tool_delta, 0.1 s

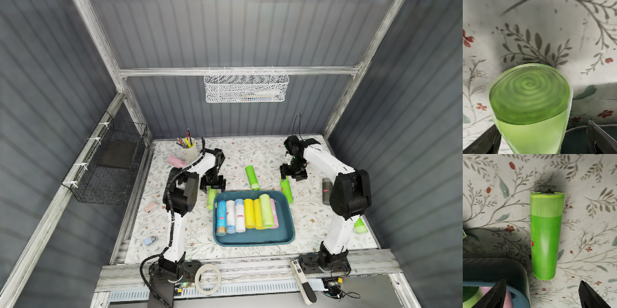R 290 795 493, -1 100 0, 100 1 2, 72. L -87 872 466, 2 98 -19, 100 -3 -1, 76. Camera 908, 0 77 63, 100 0 0

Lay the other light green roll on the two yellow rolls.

R500500500500500500501 L504495505502503498501
